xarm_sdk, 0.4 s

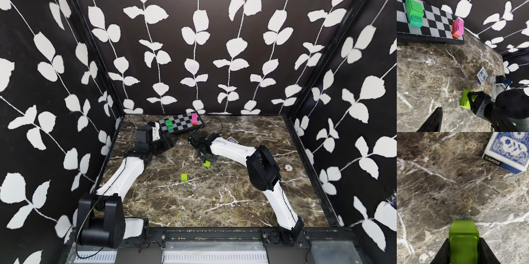R 386 5 47, 40 -15 -90, -38 -92 -1, 31. L 372 197 199, 68 -51 -52, 0 -72 69, 59. Camera -136 81 884, 64 -1 -77, 0 -100 2
right.set_servo_cartesian([385.7, 4.7, 47.0, -179.3, -25.3, -22.8])
right.set_gripper_position(283)
left.set_servo_cartesian([372.5, 196.6, 199.3, 127.0, -29.6, 33.0])
left.set_gripper_position(542)

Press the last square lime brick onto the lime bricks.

right.set_servo_cartesian([383.6, 3.5, 45.7, -179.9, -24.3, -22.5])
right.set_gripper_position(474)
left.set_servo_cartesian([337.8, 180.2, 167.8, 139.7, -36.5, 30.0])
left.set_gripper_position(547)
